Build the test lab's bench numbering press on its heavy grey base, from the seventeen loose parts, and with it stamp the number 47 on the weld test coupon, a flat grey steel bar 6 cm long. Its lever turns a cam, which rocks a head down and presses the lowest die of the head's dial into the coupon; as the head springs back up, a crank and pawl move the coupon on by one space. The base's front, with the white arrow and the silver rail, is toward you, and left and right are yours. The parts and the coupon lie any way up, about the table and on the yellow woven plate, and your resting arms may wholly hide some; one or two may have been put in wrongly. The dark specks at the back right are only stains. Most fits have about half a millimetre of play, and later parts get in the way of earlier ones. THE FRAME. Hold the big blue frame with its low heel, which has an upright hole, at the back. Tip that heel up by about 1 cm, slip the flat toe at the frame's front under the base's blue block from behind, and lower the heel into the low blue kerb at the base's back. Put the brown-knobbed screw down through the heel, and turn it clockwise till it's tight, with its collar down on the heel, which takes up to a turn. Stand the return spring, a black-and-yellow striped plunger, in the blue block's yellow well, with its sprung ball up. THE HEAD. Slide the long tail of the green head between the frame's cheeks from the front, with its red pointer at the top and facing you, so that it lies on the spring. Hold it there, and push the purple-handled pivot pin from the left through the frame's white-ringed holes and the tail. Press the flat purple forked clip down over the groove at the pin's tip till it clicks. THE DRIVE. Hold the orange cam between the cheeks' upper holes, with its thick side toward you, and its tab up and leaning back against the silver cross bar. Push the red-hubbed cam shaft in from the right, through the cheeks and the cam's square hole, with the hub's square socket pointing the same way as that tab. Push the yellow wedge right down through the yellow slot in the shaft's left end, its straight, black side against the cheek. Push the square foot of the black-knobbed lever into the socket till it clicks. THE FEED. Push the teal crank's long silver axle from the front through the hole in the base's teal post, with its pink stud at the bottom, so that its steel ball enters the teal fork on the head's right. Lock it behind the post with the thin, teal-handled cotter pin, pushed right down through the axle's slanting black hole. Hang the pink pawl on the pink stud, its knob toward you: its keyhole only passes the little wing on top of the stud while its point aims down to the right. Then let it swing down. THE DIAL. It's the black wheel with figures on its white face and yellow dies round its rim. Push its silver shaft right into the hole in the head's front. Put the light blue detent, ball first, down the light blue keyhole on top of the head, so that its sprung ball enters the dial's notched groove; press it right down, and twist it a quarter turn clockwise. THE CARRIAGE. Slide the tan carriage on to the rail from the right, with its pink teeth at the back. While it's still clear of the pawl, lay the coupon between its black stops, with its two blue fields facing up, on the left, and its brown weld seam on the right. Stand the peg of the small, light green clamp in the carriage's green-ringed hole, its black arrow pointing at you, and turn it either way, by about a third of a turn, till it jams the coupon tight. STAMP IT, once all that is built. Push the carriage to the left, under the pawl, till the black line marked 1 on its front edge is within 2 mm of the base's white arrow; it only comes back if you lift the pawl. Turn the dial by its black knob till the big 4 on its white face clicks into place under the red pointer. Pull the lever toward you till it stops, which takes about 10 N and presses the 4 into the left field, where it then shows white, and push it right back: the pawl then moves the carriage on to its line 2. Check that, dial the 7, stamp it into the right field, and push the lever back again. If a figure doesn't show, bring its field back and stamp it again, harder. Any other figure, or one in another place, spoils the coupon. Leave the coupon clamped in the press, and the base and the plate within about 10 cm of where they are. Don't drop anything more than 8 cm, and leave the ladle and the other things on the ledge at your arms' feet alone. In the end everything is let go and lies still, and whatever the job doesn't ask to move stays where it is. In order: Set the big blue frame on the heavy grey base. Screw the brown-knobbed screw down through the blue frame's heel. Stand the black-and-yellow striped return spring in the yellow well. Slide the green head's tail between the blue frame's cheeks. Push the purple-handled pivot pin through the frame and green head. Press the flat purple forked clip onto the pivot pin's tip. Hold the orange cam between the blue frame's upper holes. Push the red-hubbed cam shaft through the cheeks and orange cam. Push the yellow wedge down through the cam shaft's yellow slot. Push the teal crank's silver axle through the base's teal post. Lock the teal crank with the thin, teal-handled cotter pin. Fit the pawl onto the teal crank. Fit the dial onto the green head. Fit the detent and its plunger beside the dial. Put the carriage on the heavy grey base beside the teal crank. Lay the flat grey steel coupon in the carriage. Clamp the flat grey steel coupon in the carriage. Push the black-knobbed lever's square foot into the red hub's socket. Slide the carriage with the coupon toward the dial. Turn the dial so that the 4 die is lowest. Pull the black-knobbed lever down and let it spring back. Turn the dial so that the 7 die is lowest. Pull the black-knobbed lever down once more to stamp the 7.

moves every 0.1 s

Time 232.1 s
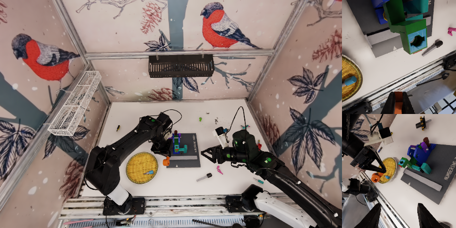C550 R536665326424554535564561546047 L495684329537591482590460483011

R483490499490520509500 L537487495487482490490
R481488499488523510500 L539485497487480489490
R483488500492518509500 L533488498489484490490
R483488502491520510500 L534486499490483489490
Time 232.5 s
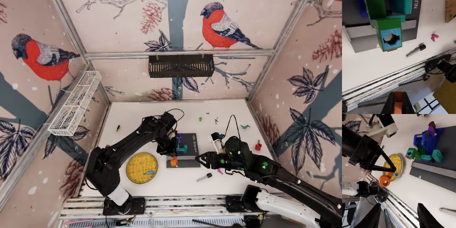C550 R530666320425556535565568532047 L503680328545587481589454499011

R485489506490522511500 L532486500490482488490
R483488503492518510500 L530487500491485489490
R484488504492518511500 L527486500492485488490
R486487506493518511500 L523486499492486488490
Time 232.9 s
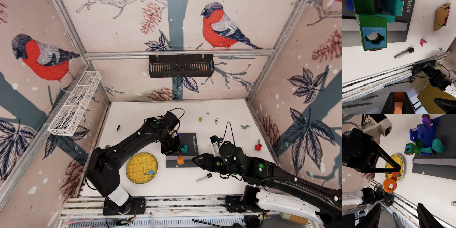C550 R525667317428558538566574513047 L510677328553583483584450518011

R486487505494517511500 L521487498493487488490
R487487506495515510500 L518490497493489489490
R489487508496514510500 L515493497495493491490
R490488508496514510500 L512495498496496493490
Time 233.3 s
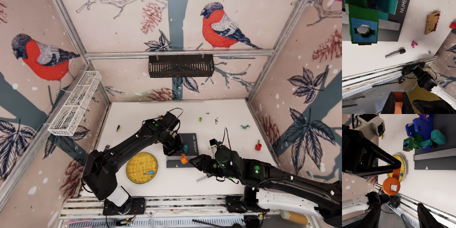C550 R523668315429558540563577499047 L513675328559580486579446529011

R490489507496513510500 L509496498498499494490
R489490506496512509500 L508497497498500494490
R490492506497511508500 L508497497498501494490
R492491507499509507500 L507497497498501494490
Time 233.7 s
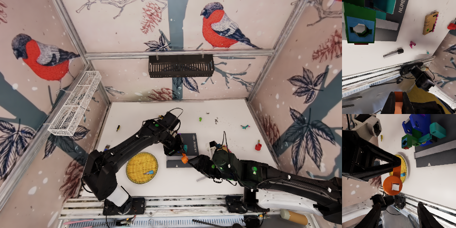C550 R521668314430558541560579490047 L514675329560579487578446531011

R494489508501508506500 L506498497499501495490
R496489509502506505500 L504498498500501497490
R496490509503505504500 L502498499
R495490508504505504500 L501498500
